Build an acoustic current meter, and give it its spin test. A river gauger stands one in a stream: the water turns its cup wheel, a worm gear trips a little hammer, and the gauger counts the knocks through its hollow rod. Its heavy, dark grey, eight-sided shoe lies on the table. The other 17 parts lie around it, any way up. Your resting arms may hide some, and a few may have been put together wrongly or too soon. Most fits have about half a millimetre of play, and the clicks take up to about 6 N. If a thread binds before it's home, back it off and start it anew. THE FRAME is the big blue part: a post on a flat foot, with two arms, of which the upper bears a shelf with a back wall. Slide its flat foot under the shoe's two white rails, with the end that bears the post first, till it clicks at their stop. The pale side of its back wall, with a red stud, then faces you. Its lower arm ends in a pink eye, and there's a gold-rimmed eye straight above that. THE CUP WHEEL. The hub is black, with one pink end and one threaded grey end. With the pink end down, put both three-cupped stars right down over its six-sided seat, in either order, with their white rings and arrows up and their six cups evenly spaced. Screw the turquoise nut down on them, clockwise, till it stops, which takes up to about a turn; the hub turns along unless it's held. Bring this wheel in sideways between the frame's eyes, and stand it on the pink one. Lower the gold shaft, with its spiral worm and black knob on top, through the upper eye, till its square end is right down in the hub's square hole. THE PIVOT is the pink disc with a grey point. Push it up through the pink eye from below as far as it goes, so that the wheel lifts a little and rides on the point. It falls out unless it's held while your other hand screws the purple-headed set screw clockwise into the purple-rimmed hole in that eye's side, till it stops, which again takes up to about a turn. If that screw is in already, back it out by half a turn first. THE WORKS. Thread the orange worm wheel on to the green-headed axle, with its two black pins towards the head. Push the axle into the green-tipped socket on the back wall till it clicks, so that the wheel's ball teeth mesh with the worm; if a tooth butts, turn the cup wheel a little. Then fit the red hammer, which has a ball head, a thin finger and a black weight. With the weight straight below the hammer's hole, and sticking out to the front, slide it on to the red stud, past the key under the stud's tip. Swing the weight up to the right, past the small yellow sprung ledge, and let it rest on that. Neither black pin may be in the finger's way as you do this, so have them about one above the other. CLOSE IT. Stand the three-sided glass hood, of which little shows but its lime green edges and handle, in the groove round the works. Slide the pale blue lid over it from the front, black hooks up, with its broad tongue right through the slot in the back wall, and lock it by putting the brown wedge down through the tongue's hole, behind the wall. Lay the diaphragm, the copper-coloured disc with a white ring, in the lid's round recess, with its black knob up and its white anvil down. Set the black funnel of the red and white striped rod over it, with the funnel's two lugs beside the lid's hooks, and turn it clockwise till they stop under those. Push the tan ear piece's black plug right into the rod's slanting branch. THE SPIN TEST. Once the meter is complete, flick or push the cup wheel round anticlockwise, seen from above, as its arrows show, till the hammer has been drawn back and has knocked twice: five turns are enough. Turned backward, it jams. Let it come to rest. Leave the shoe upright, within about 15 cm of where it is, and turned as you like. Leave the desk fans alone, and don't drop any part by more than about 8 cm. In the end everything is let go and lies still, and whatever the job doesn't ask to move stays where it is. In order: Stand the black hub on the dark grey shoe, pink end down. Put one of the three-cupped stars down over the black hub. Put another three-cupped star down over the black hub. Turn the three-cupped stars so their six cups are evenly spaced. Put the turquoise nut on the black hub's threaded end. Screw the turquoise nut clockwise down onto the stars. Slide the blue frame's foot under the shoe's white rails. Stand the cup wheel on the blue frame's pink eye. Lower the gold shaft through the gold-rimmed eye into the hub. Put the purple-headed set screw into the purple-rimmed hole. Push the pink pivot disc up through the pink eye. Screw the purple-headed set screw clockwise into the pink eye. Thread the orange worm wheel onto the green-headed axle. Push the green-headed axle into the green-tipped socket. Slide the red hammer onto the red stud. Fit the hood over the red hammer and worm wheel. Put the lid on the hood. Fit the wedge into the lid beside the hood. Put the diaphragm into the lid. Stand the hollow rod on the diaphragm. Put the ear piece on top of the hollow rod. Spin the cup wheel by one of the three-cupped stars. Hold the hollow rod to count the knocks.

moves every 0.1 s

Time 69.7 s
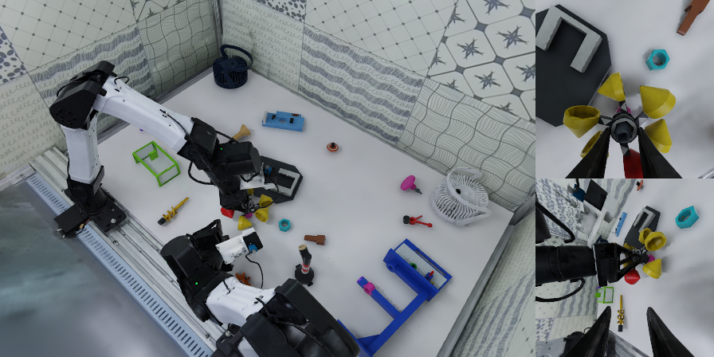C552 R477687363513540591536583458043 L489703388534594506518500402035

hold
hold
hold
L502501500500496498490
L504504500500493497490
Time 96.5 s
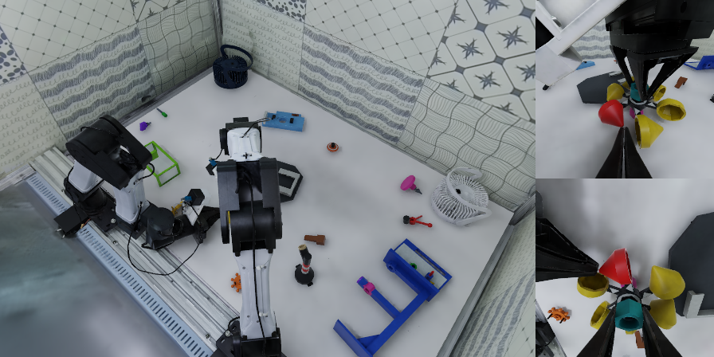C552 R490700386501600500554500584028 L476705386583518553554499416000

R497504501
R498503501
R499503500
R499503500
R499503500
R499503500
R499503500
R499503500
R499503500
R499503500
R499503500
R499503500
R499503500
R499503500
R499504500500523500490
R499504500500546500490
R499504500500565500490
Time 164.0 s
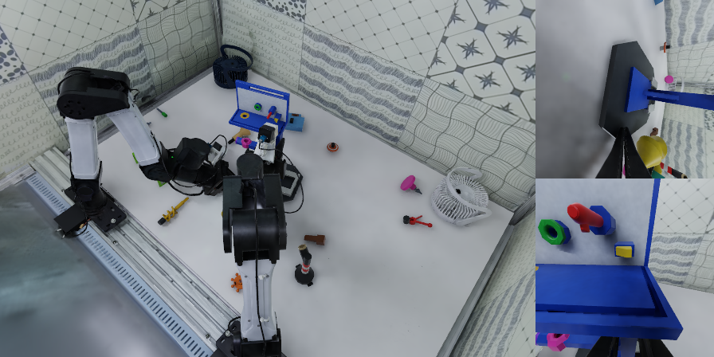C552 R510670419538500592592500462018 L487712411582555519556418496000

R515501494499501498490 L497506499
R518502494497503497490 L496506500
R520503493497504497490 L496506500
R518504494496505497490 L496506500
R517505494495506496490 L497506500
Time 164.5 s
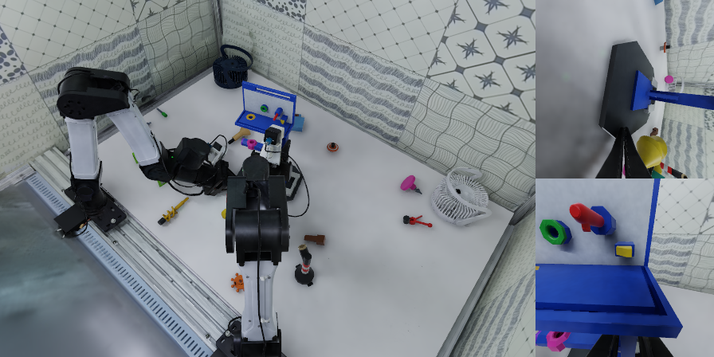C552 R514670417540499592592500460018 L487712411582555519556418496000

R515505495495505496490 L497506500
R514505495495505496490 L497505500
R515506494495506496490 L497506499
R514505495496504496490 L497505499
R513504495496503497490 L496506500
R514504495497502498490 L496506500
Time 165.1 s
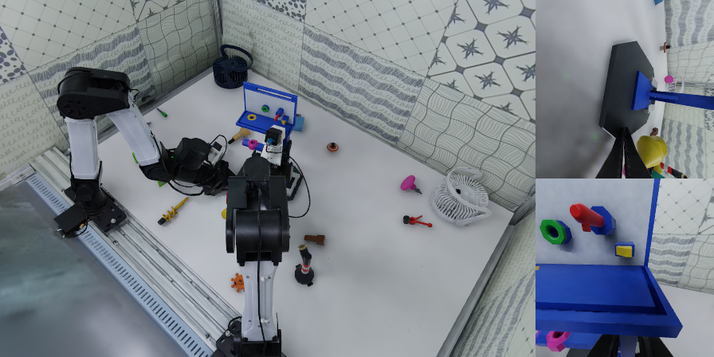C552 R515670417540499592592500460018 L487712411582555519556418496000

R514503495497502498490 L496506500
R515503495497502498490 L497506500
R514503495497502499490 L497506500
R513503496497501499490 L497506500
R512502496 L497505499
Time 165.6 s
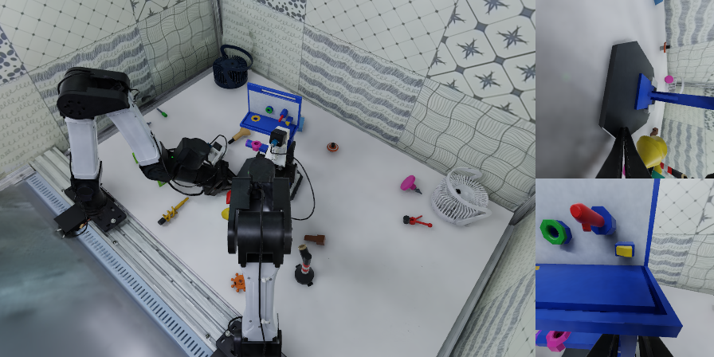C552 R517670416540499592592500460018 L487712411582555519556418496000

R511502496497501499490 L497505500
R510503496497502499490 L496506500
R508503497497501499490 L496506500
R507503497497501499490 L497506499
R506503498497501499490 L497505500
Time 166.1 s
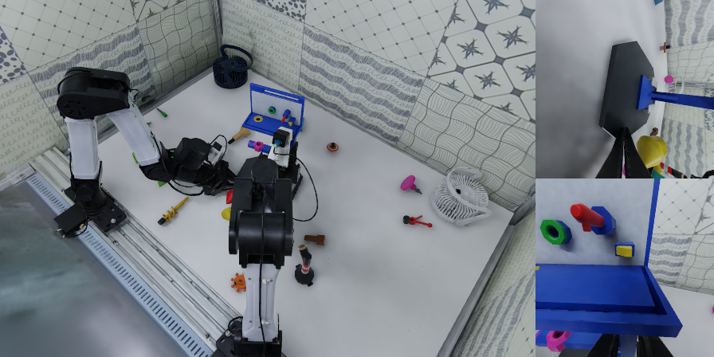C552 R519670416540499592592500460018 L487712411582555519556418496000

R505503498497502499490 L496506500
R505503498498502499490 L496506500
R505503498498501499490 L497505499
R505503498498501499490 L497505500
R504503498498502499490 L496506500
R504503498498502499490 L497506500
R504503498498502499490 L497506499
R504503498498502499490 L497506500
R504502498498502499490 L497505500
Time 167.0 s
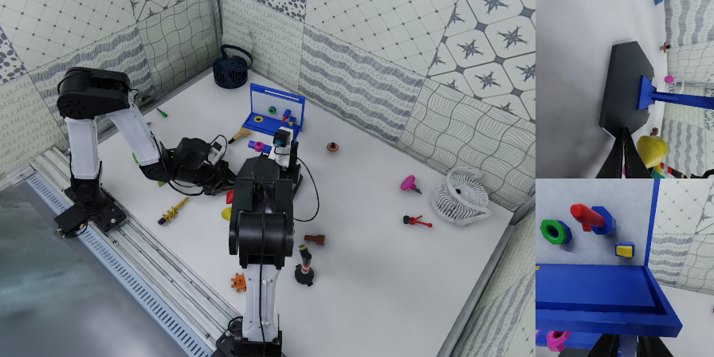C552 R519670416539500592592500461018 L487712411582555519556418496000

R504503498498502499490 L496506500
R504503498498502499490 L497506500
R504503498 L497506500
R504502498 L497506500
R504502498 L497506499
R503502498 L497505500
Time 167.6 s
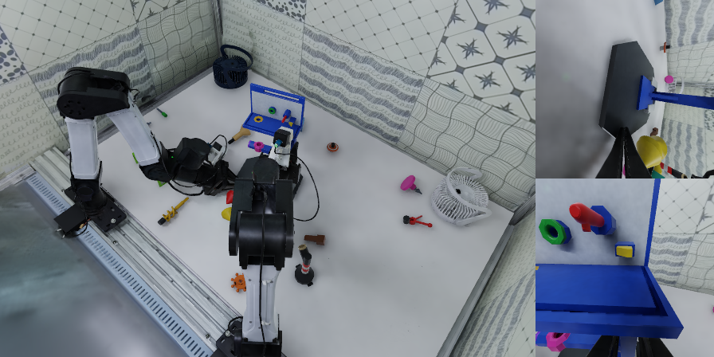C552 R519670416539500592592500461018 L487712411582555519556418496000

R499501500500500500490 L496503499500500504500
R494501501501499500490 L495500499500500505500
R494501501 L494492499500500505500
R495500501 L494483499500500503500
R495500501 L493479498
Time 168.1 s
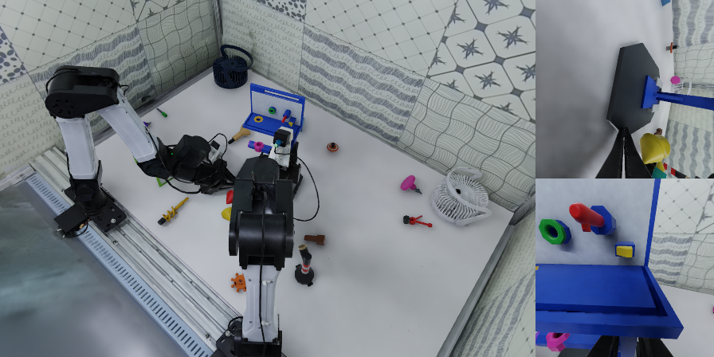C552 R519670416539500592592500461018 L483713411576562519564423497000

R495500501 L493476497
R495501501 L497467496500500493500
R495500501 L502460497501501489500
R495500501 L507458497501501486500
R495500501 L514455498501501483500
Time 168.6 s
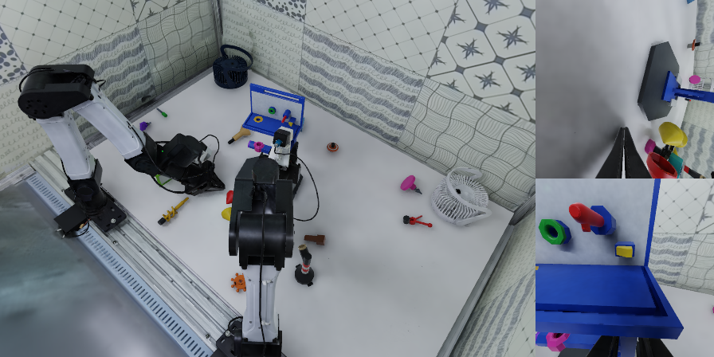C552 R519670416539500592592500461018 L472714409567572519573432499000

R496500501 L521455499502501481500
R496500501 L525453500502501480500
R496501501 L526451500502501479500
R497501501 L526449500502501478500
R497501501 L526448500502501477500
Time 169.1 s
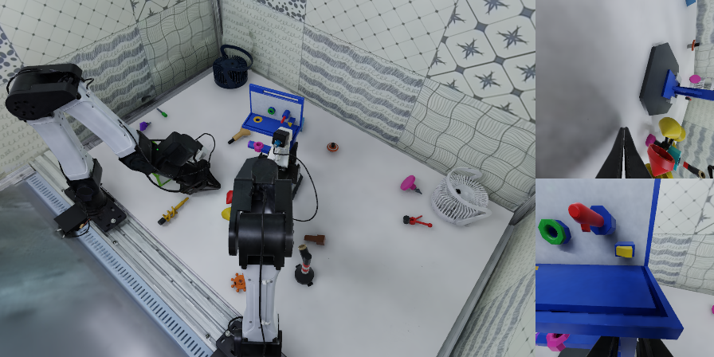C552 R519670415540500592592499460018 L469712409567572519574432499000

R498501502 L527449500502501477500
R497500502 L528451500502501478500
R498500502 L529453500502501478500
R498500502 L530454500502501478500
R498500502 L530455500502501478500
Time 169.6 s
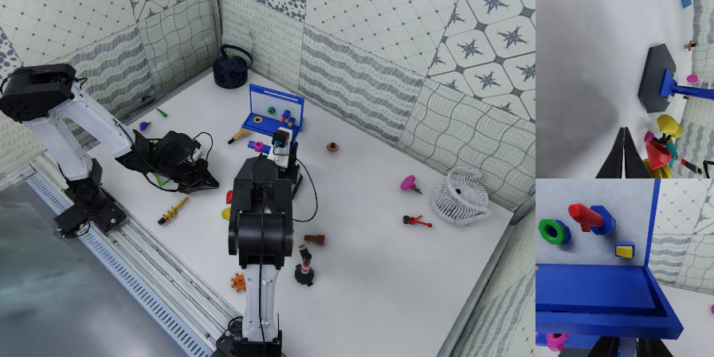C552 R519670415540499592592500460018 L469711409567572519573432498000

R497501502 L531454501502501478500
R497500502 L531454501502501478500
R498500502 L530456501502501479500
R498500502 L528462502501501481500
R498500502 L524468502501501484500
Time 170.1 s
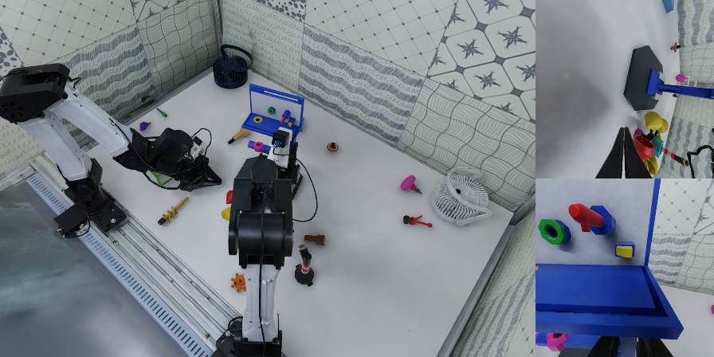C552 R519670415540499592592500460018 L472706409573566519567426497000

R498500502 L521474502501501487500
R498500502 L516479502501501489500
R498500502 L512484501501500492500
R498500502 L507490501501500494500
R498500502 L504494501500500497500
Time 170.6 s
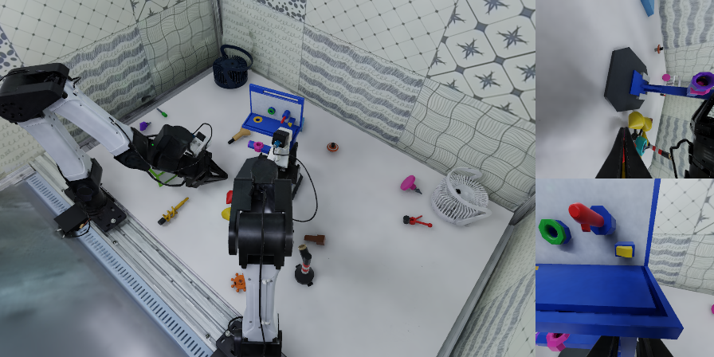C552 R519670415540499592592500460018 L476700409579558519560420496000

R498500502 L502497501
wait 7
L499502500
L499502499
L499502500
R500500500500499501518 L498502500
R500500500500499501518 L498502500
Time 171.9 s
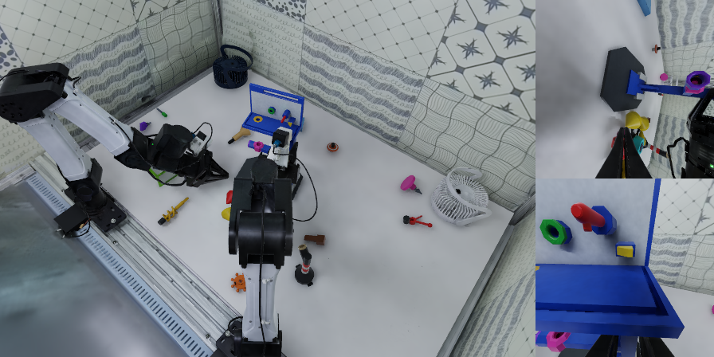C552 R518670416539500592592499461027 L477700409580557519559419496000

R499500500500499501515
R500499498
R501498497
R501497497
R501498497
R501498497
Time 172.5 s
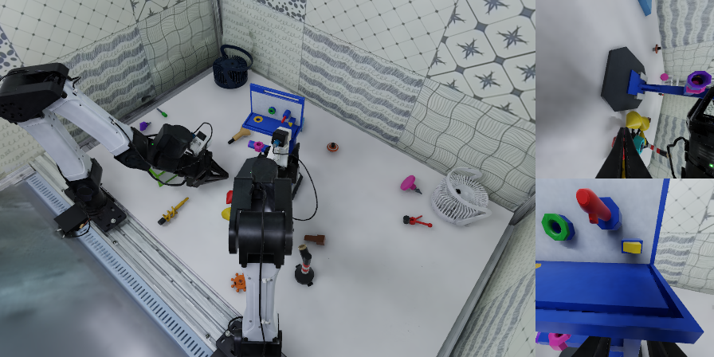C552 R518671416538500592592500462034 L477700409580558519559419496000

R501498497
R501498498
R501498498
R501497498
R501497498
R501496499
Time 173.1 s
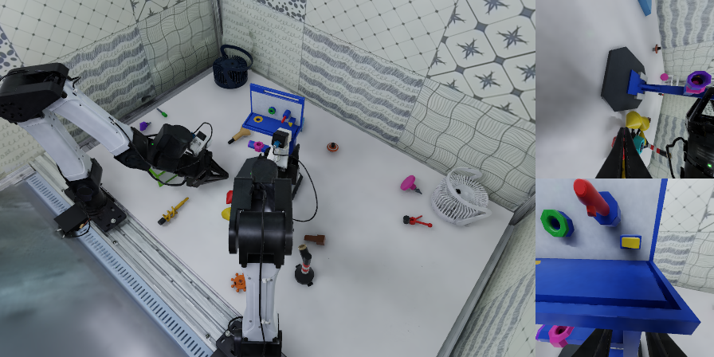C552 R518672416538501592592500462034 L477700409580558519559419496000

R501495500
R501496500
R500496500
R500497500
R500498500
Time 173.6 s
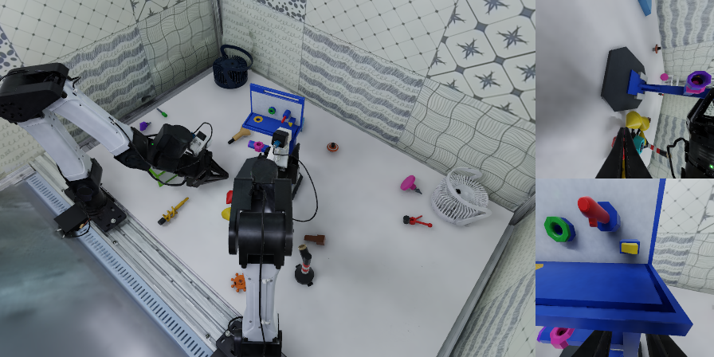C552 R518671416538500592592500462034 L477700409580558519559419496000

hold
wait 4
R499498498 L498500497503503502540
R497496496501500499500 L496501495505506505540
R496497491 L493499493509510508540
R495500487 L491497491511513510517
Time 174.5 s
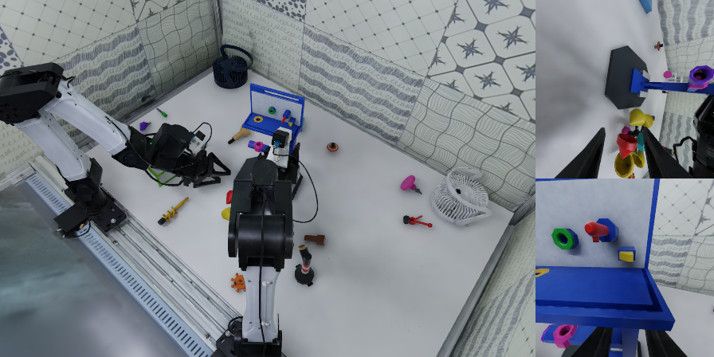C552 R518669414538499592592501462034 L474700408578560518562422490051

R494502482 L491494491514514511509
R491501479 L492491491515515511500
R489502481 L494491490516514512500
R490503485499500500500 L495493490516513512500
R494503492 L501497486514511510500
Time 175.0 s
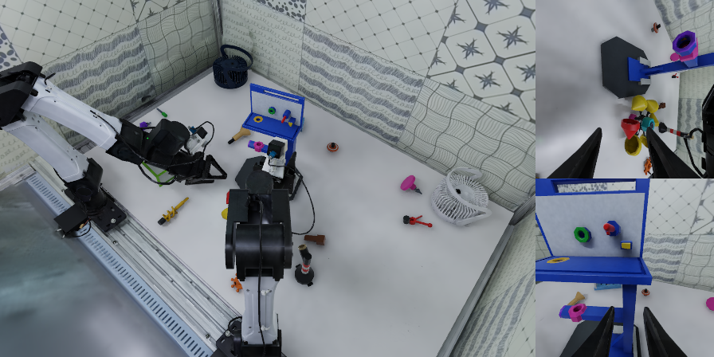C552 R515670407538499593593501462034 L472697404574566514567433468056

R497502496 L504501485512508508500
R498503498 L507503486510505506500
R498504498 L509503490508503505500
R498505499 L508502496506501503500
R498504499 L508499498505500501500
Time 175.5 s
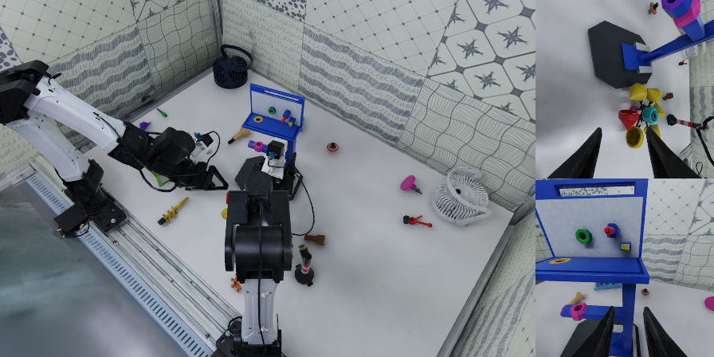C552 R515669407538499592592501462034 L473698398571570513568440458056

R497504499 L508499497504500501500
R498504499 L509498495503501501500
R499503499 L511498495
R500502500 L510498495
L509499495502500500500
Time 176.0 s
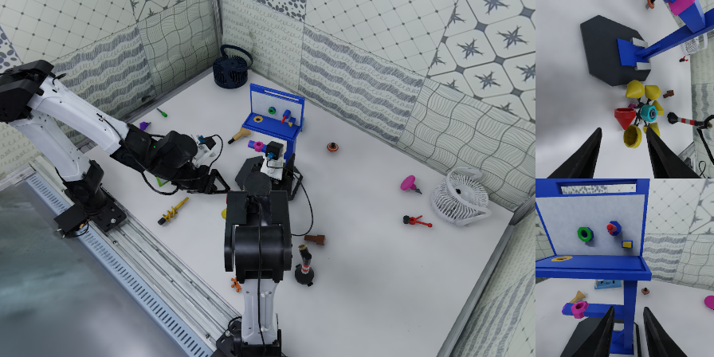C552 R515670406539499592592500461034 L474698395570570512567441455056

L507498498
L507497500
L507496501
L507496501
L507497501
L507496501
L506497501
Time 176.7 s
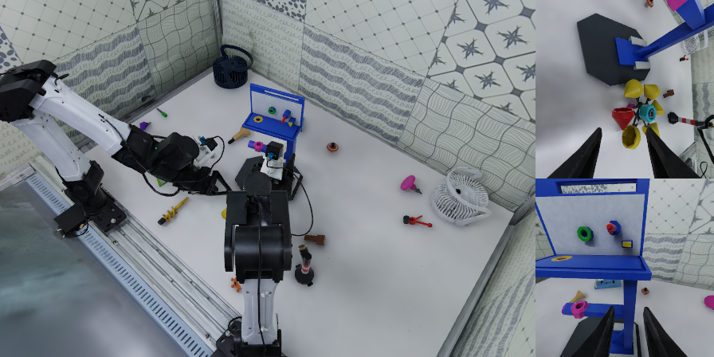C552 R515670406539499592592500461034 L475698395570570513567441455056

L504498501
L502499501
hold
hold
hold
L504503501
